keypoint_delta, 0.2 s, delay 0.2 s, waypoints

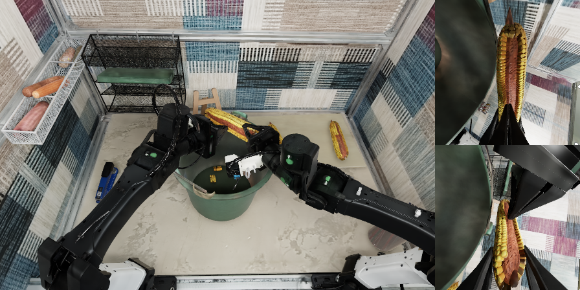R 89 535 460, -51 16 85, -18 -98 8, 47. L 20 540 482, 70 32 64, 6 -92 40, 0. Camera 885, 1 79 62, 100 -1 0

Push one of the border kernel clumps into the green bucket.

R500499500492459504508546497 L500497500502495499502496499
